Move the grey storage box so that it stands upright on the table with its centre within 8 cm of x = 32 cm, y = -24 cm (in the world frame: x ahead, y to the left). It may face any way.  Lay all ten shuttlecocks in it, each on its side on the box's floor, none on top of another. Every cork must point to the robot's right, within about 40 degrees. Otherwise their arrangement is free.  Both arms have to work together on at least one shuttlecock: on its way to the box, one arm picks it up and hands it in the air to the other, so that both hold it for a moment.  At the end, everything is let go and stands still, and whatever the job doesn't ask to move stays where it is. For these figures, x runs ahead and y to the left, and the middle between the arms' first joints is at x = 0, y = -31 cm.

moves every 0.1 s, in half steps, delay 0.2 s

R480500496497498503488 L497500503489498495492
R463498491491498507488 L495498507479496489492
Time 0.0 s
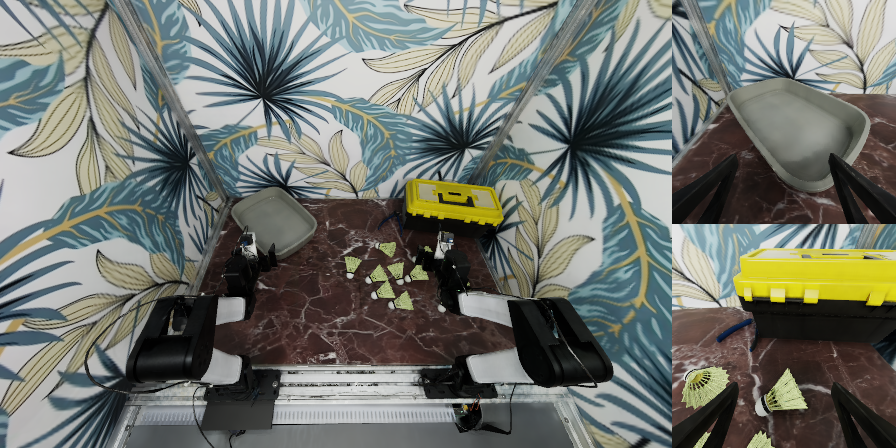C551 R589678364510539592599501489095 L438672357501528596600496500095

R441496486486498512481 L493494512468492482487
R428486485485500515487 L492490514461490479491
R423482487481502518481 L491506507454488476487
R422486484477504518487 L491524496447486477491
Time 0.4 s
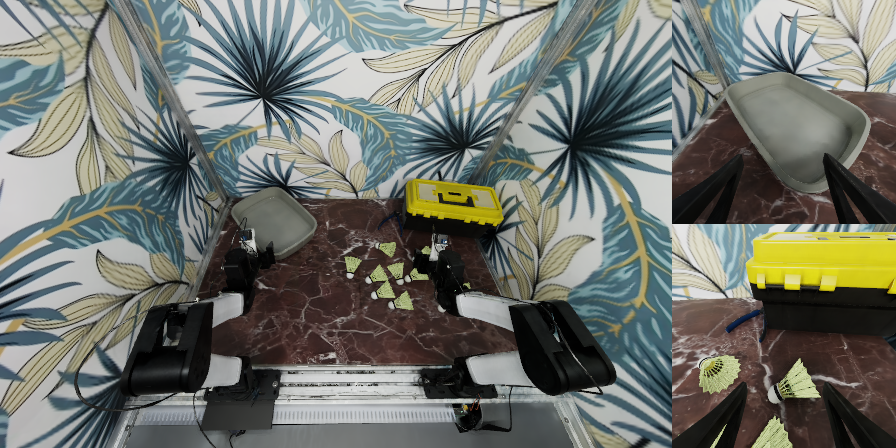C551 R581680361504546589600503493071 L438670360501537593600491502079

R450494485481508514493 L490532487454488480495
R450498481479510513500 L489528485456486481491
R446500479476510511500 L488524486454484480492
R450492485482508512500 L488516493463486484500
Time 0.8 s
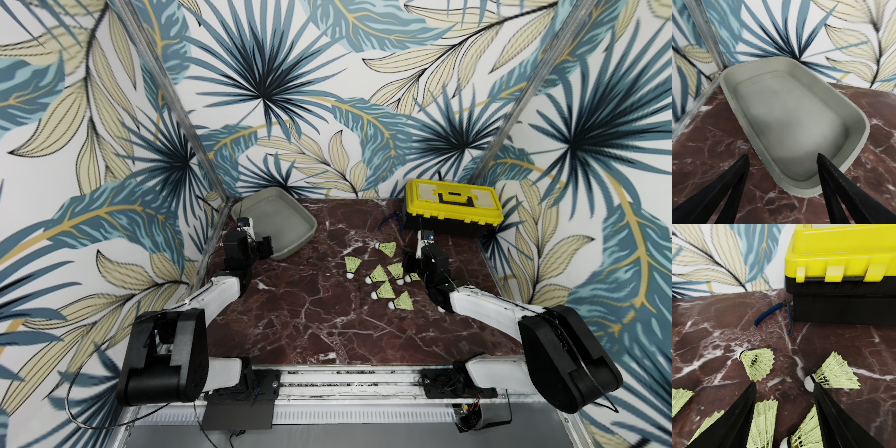C551 R567680358499556583599510494059 L438671362502557582598482510065

R445490487480508511487 L487518495461484485491
R442500482475510509487 L485526489454482485491
R451502483478510506493 L485524489462484488495
R445504481476510505500 L484518491462482488500
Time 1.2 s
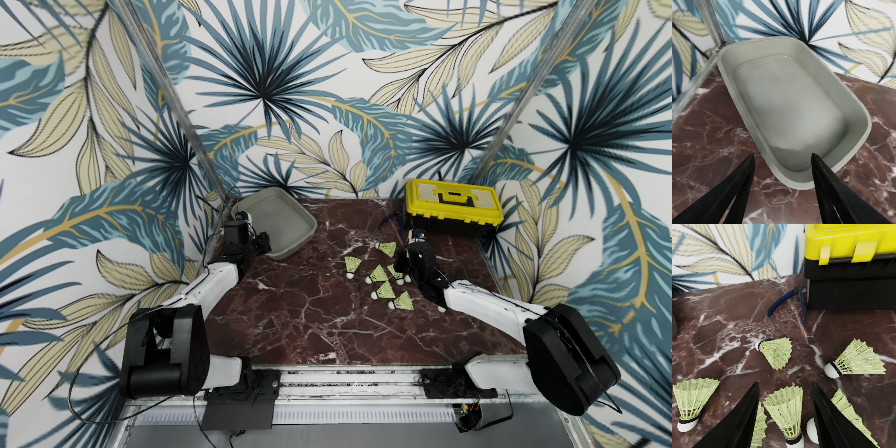C551 R558678356496563578599515494046 L437671363502569573596477518054

R445508476472512503500 L482522486458480486500
R453504482478510501500 L482518490462482488500
R445502481476510501500 L481518488461480490500
R445504476472512499500 L484520482455480487500
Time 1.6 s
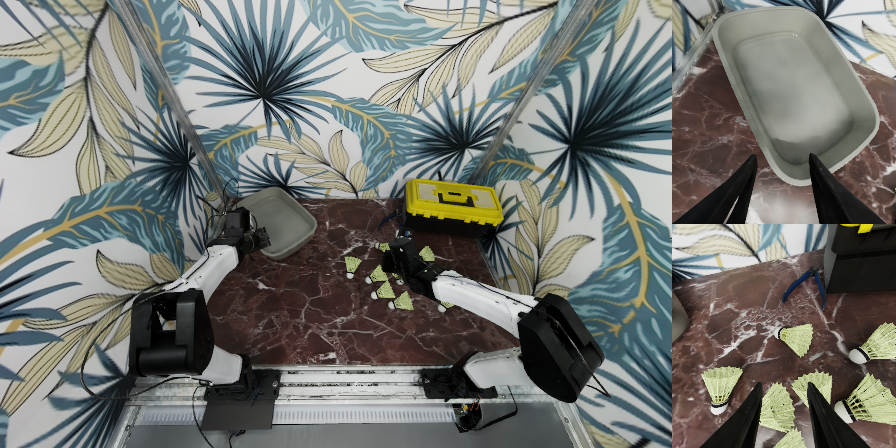C551 R546679353493571570598517492046 L436671365503579561593475528054

R453502482477512499500 L485518485463482491500
R448504478476512496500 L486518483460480492500
R448508474473512493500 L486520477454478491500
R455508479478510491500 L486516481460480492500
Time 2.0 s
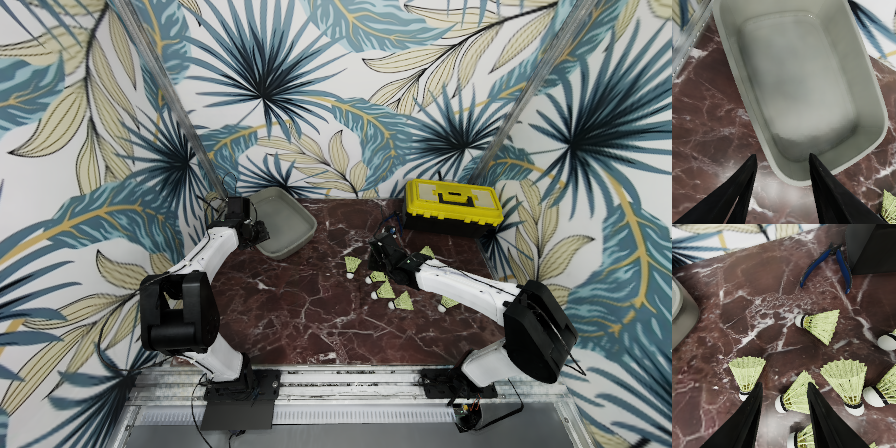C551 R535679351494580560598517487046 L435672366503589546589476540054

R452510475479512489500 L484518480457478493500
R460514472478514486500 L484520471455478494500
R464512478480512485500 L484516476458480495500
R470512479482510486500 L484516471460480496500
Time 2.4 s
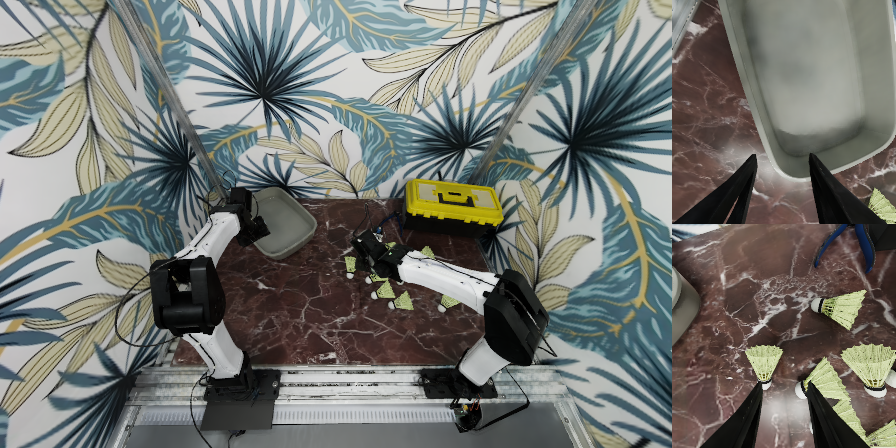C551 R524681348497586551598513484046 L435673369504595532584480550054

R481512479485510485500 L484516467460480496500
R481510483487510486500 L484514471462480497500
R483510484489508485500 L484516471466482498500
R495506487494508489500 L487514469471486501500
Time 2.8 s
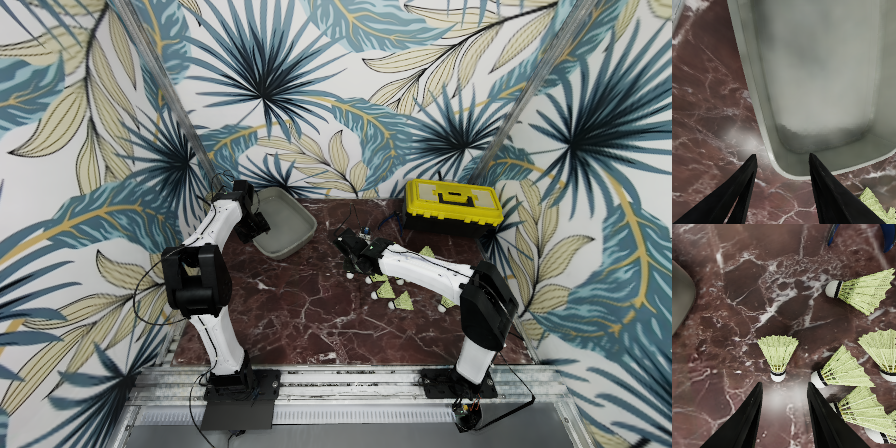C551 R518683346501590545598508481046 L434674370504598521580484557054

R500506489495508487500 L488512467473488502500
R501506492497506488500 L486508472476488501500
R494506493497506488500 L485508478476488501500
R492508492497504488500 L485510478473488502500
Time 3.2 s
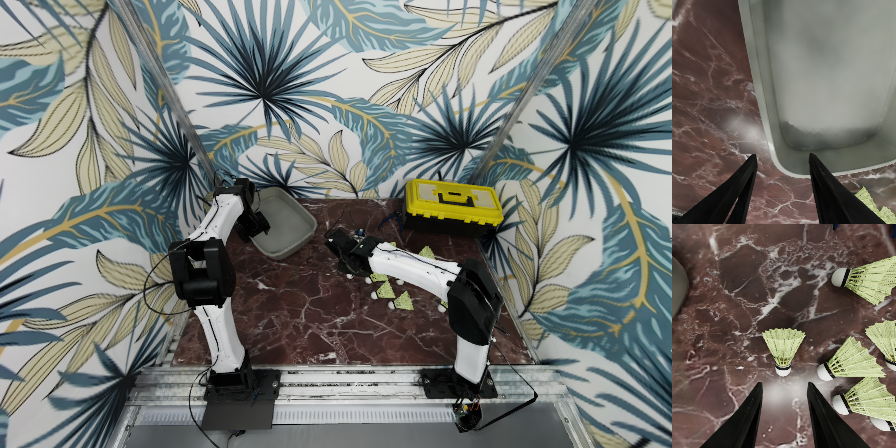C551 R516684345505591541598505479046 L434674369505599512577488563054

R492506492497504488500 L486512477473488502500
R496506494498504488500 L486512472473490502500
R502502494500504489500 L487510469478492501500
R506500496502504490500 L487508470481494503500
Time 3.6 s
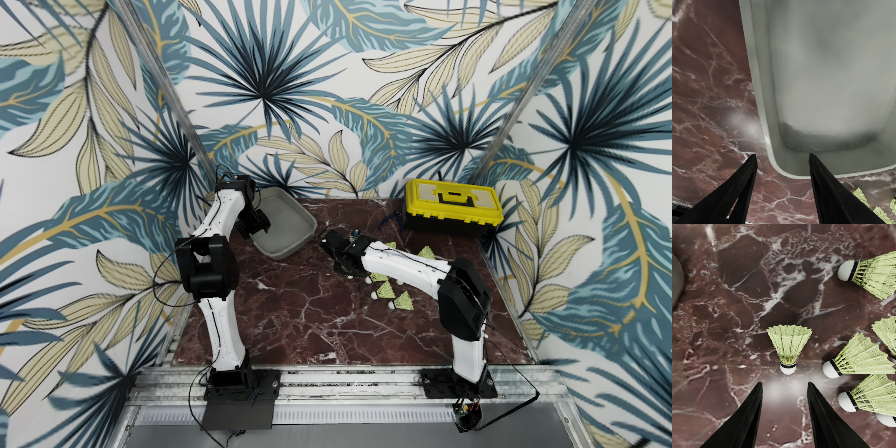C551 R513686344506592538598502478046 L434675370505600507575492566054

R507498499502504490500 L488506473484494502500
R506498501503504493500 L486506477486494503500
R506498501503502493500 L487508479488496503500
R506498501501502492500 L487508479488496503500
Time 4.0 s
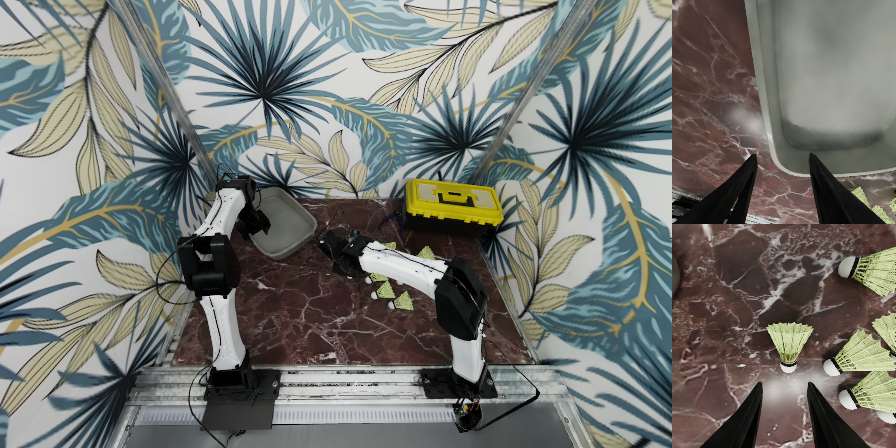C551 R514686343507592538597501478046 L434675369505600504574493566054

R507498499501502492500 L487508479488496503500
R506498501501502492500 L486508481488496503500
R506498501503502493500 L487508479488496503500
R506498501503502493500 L486508481488496503500
R506500501503502493500 L486508481488496503500
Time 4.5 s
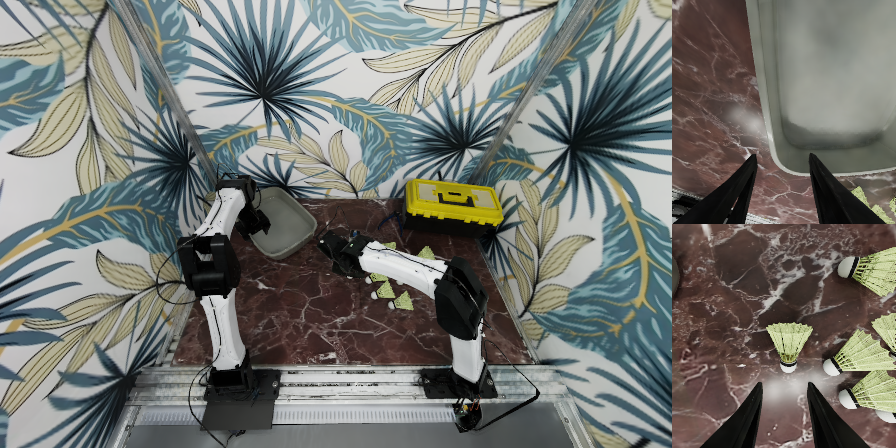C551 R514686343508592538597501478046 L434675369505600504574493566054

R506498501503502493500 L486508481488496503500
R506498501503502493500 L486508481488496502500
R506498501503502493500 L486508481488496502500
R506498501503502493500 L486508481490496502500
R506498501503502493500 L486508481490496502500
R504500500502502494500 L488508482490496502500
L488508482488496502500
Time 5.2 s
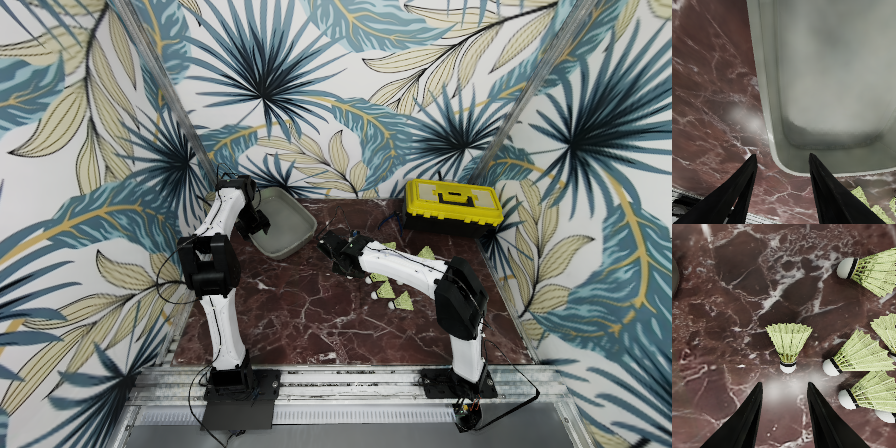C551 R514686344509592539597500478046 L433675369505600504574493567054

L488508482490496502500
L488508482490496502500
L488508482490496502500
L486508481490496502500
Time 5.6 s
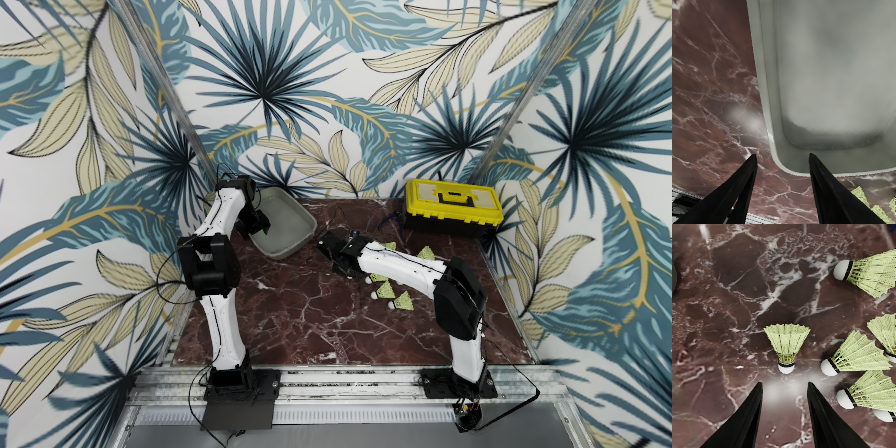C551 R514686344510591539597499477046 L433675369505600504574493567054

L488508482488496502500
L488508482490496502500
L491508481490498502500
L492508483490498502500
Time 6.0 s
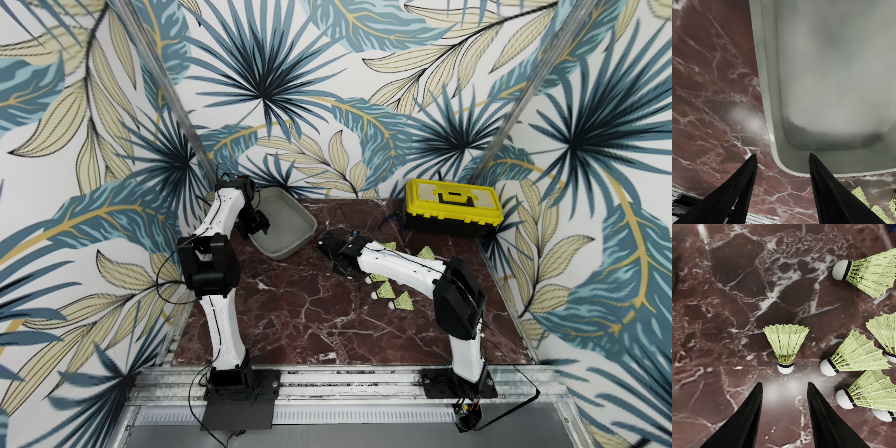C551 R514686344511591539597499477046 L433675369505600503574494567054

L492508483490498502500
R496514483 L477516492490498502500
R494528467500502500500 L462524503490498502500
R498554480 L457538508490498502500
R506572501 L461546505492500503500
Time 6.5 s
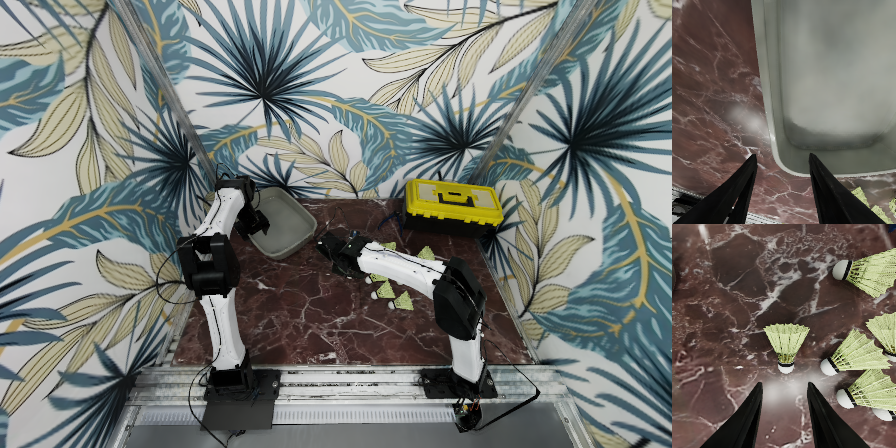C551 R514688341511591539597498477046 L431677370505600503573494568054

R509570525 L475552498492502503500
R508566532 L486556496495504502500
R509550530 L490556493493504501500
R507540525 L491554492493502501500
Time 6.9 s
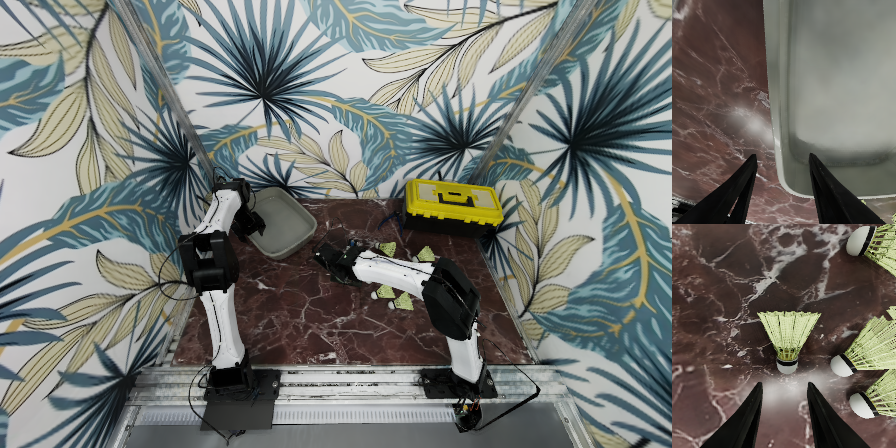C551 R514698342512592538597497476046 L428683371505600502573495569054

R504530517 L492542494495502502500
R505530513 L491536492
R509528510 L491532492495500502500
R510526507 L491528490493500501500
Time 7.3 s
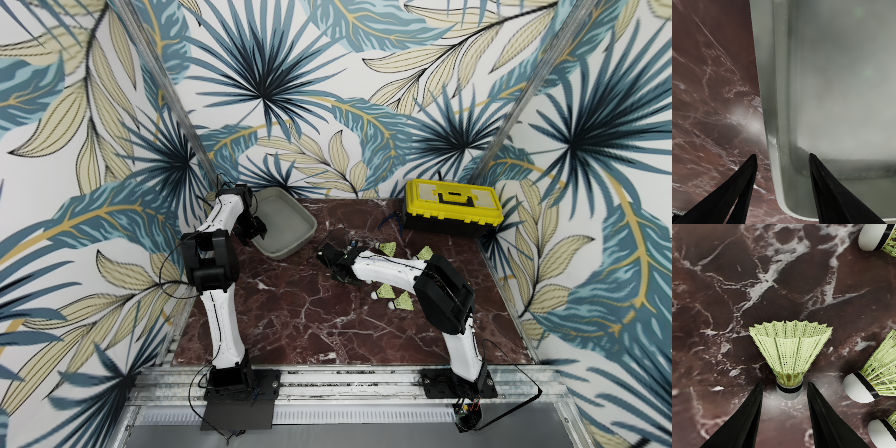C551 R514701345511591540597499475046 L427688372505600502573495568054

R512526507 L492526488493500501500
R512524507 L493526486493500501500
R511522505496498498466 L492524483490500502460
R513518501496498498466 L491518485490500502460
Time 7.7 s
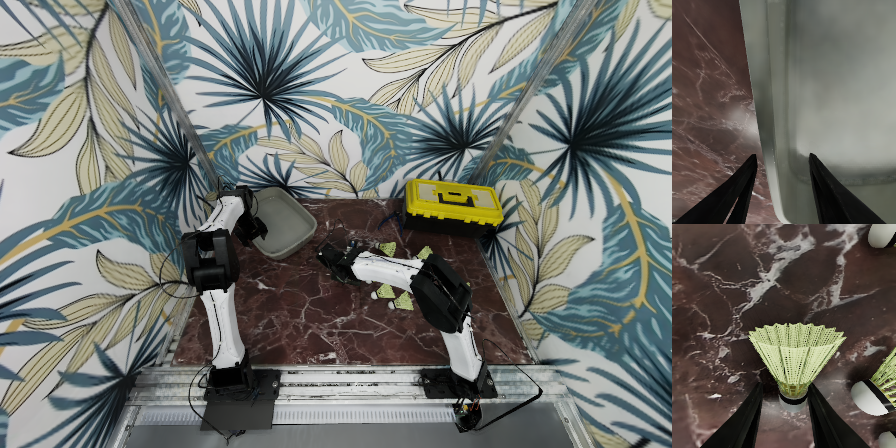C551 R514703346511591540597500475046 L427690372505600503573494568054

R511516500496498498482 L493514486492500503465
R511514500496498498488 L492514488493500501485
R511514500496498498488 L492514483490502502489
R511514500496498498488 L490512483490502504489
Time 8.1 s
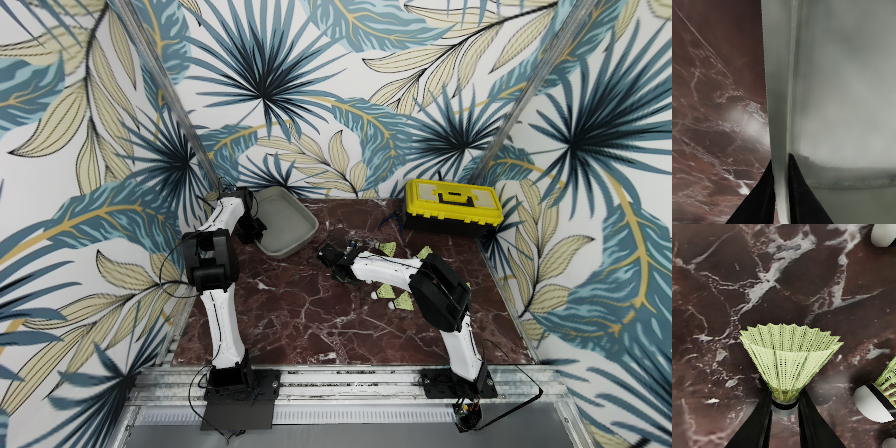C551 R514703346511591540597500475025 L428690373506600504572493569011

R511514500 L491512481490502504489
R511496500 L495506472490506504490
R510476498 L497498462490512504490
R509450495 L507492442489522506490
R504422495 L515484424489532506490
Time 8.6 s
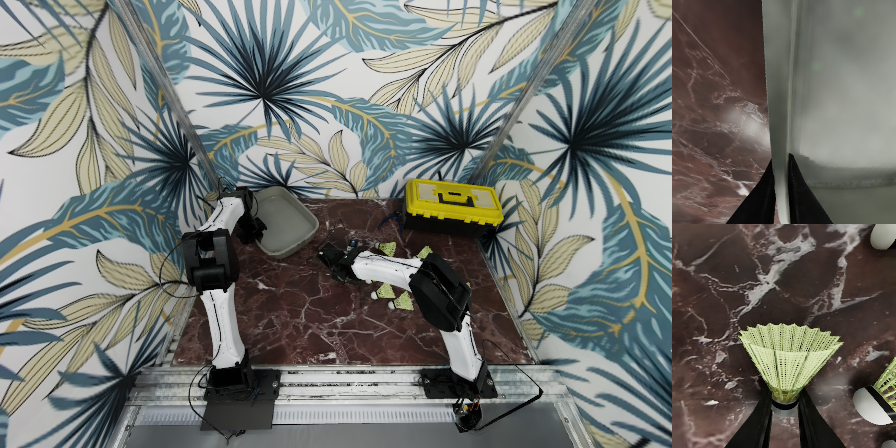C551 R514703347511591540597499475025 L428690373507600505573492568011

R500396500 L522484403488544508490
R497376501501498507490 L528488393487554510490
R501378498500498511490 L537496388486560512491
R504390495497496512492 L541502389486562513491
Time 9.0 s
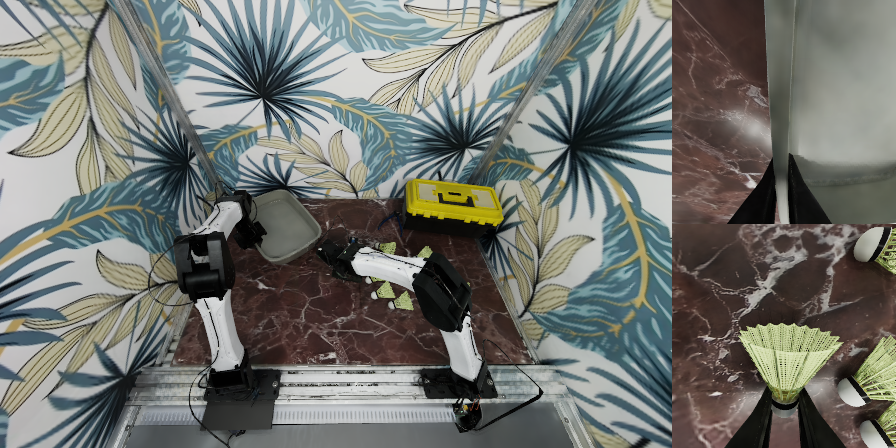C551 R515696346513591538597496475020 L431688364509599506580489559010

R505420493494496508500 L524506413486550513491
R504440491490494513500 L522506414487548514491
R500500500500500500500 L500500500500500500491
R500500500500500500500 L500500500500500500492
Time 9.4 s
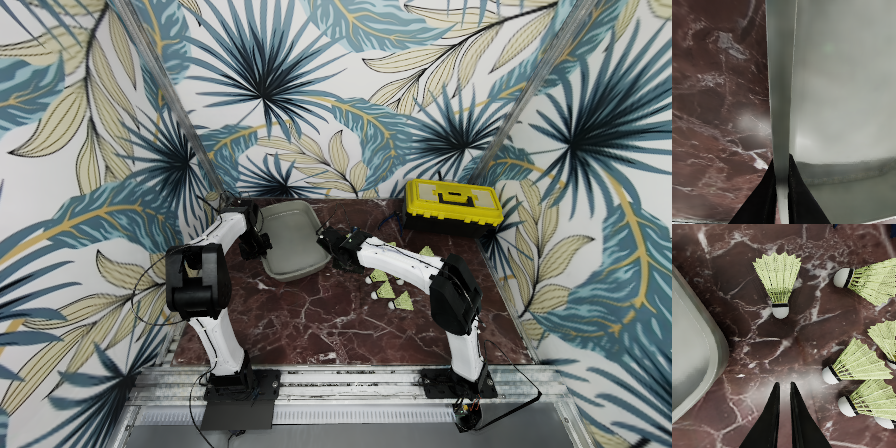C551 R515685347510593537597499476012 L439687352511599504592489538009

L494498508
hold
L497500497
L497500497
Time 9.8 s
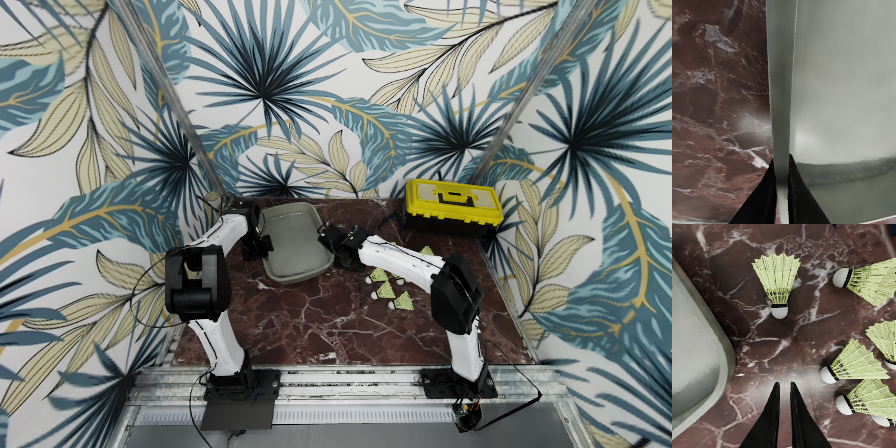C551 R515685347510593537597499476012 L440687353511599504592488538009

R502498525503498499533 L497500497
R506498548503496499533 L497500497
R505498570503494499518 L497500497
R509494576504494500500 L497500497
R507490566504492502500
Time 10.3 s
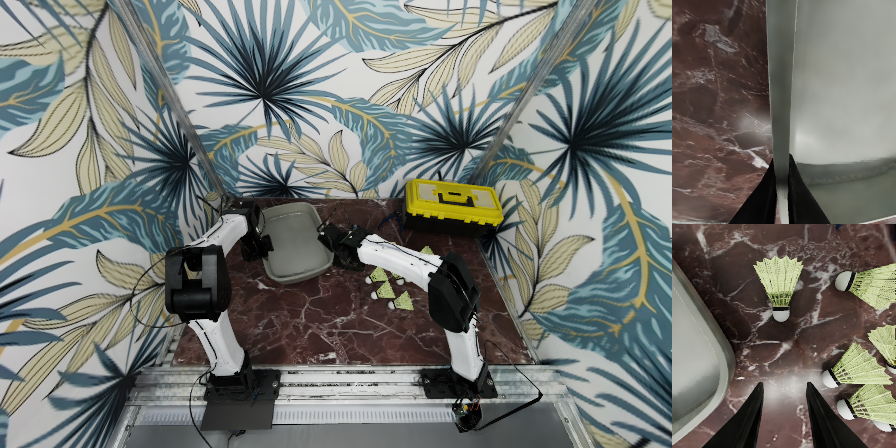C551 R515686352511592537597498477045 L440687353511599504592488538009

R500490550502492501500
R496490535502492501500
R493494527502492501500
R498496521500492500500
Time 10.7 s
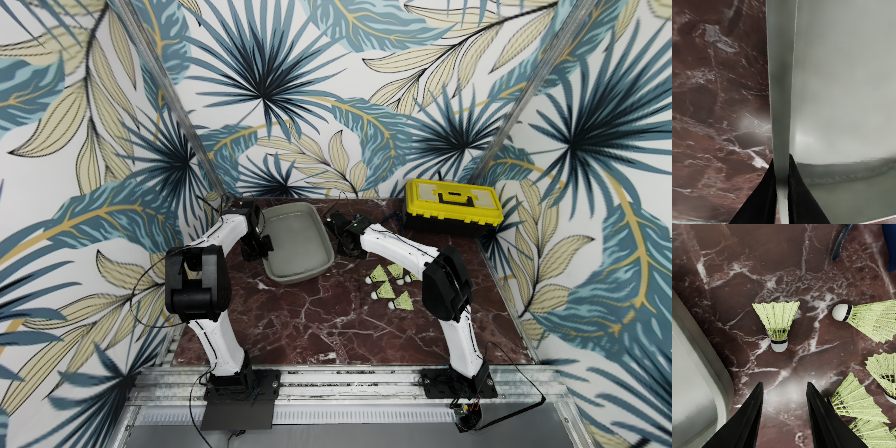C551 R517686362511591539597499477045 L440687353511599504592488538009

R499496523
R499494523
R501494524
R500494522
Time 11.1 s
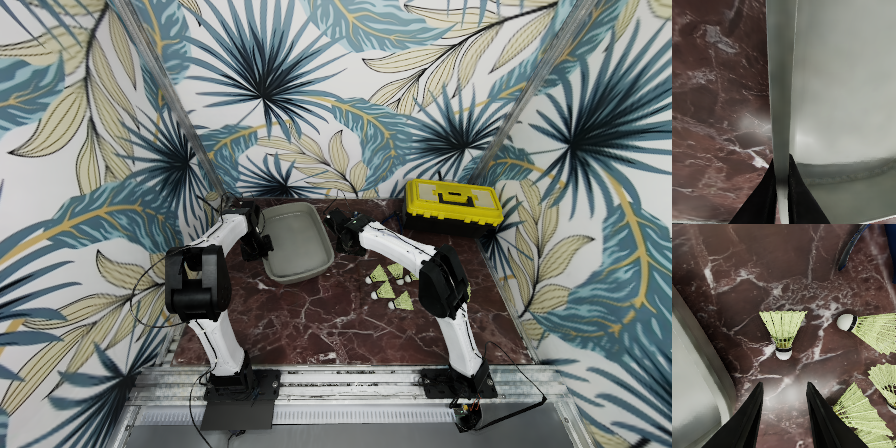C551 R517686365510591540598498480045 L440687353511599504592488538009

R497496516
R498496510
R496496505
R495496502
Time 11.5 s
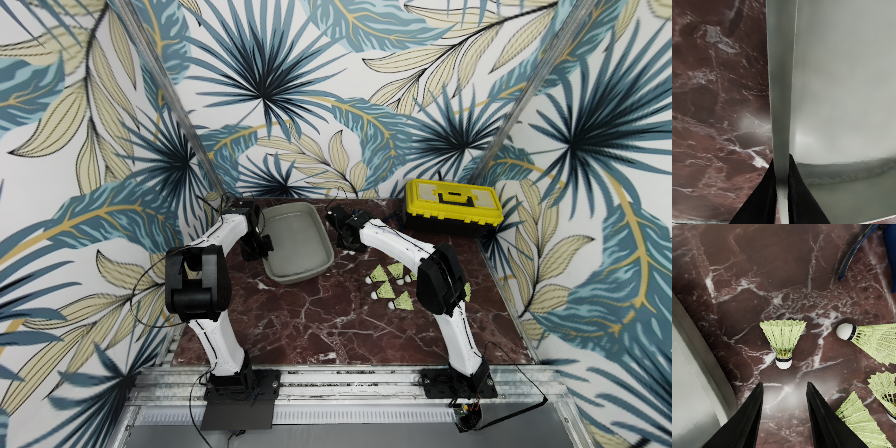C551 R518686368511591540598498480045 L440687353511599504592488538009

R495494502
R495496502
R495496502
R495496502
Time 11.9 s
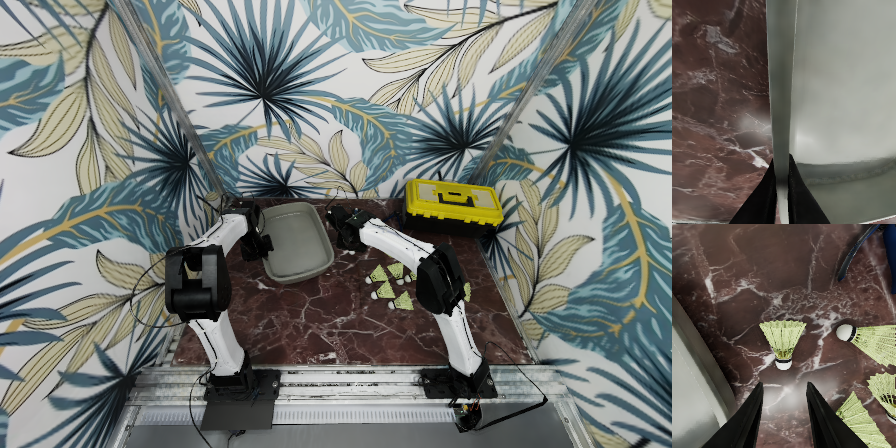C551 R518686368511591540598497480045 L440687353511599504592488538009

R495496502
R495496502
R495496502
R496496500
R497498501
R497498501
R497498501
R497498501
R496498500
R496496500
R497496501
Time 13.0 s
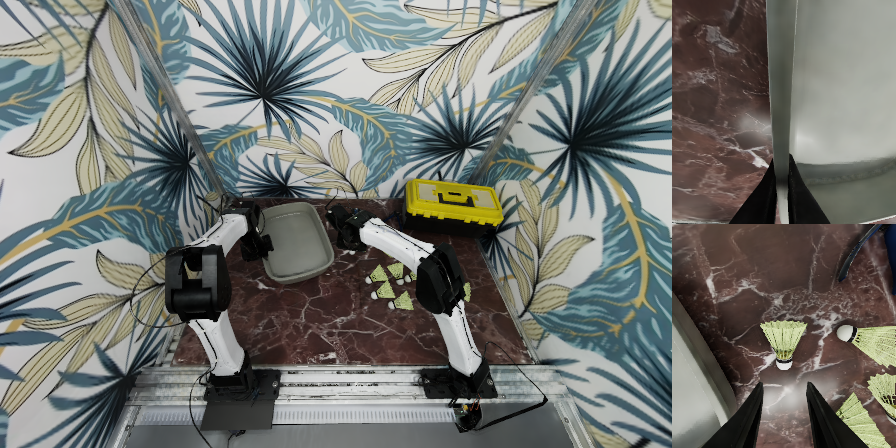C551 R517686368510591540598498481045 L440687353511599504592488538009

hold
hold
hold
R499526502
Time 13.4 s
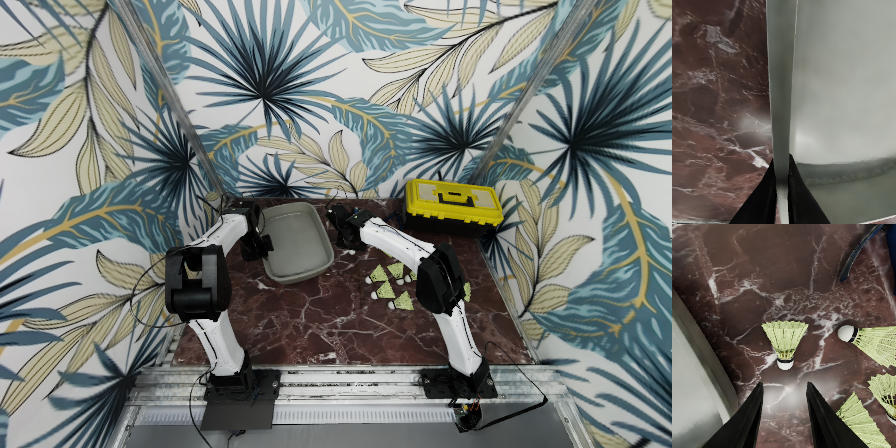C551 R517686368509591540598499481045 L440687353511599504592488538009

R499552506
R501572509
R502582510
R501570513
R497552516
R495536517505498504500
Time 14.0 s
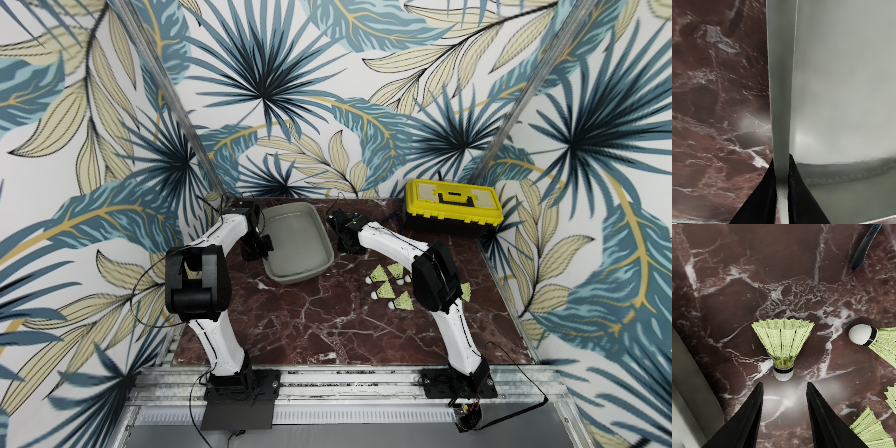C551 R518697368511592538598497481045 L440687353511599504592488538009

R496530514
R498528510
R499526506
R500526504
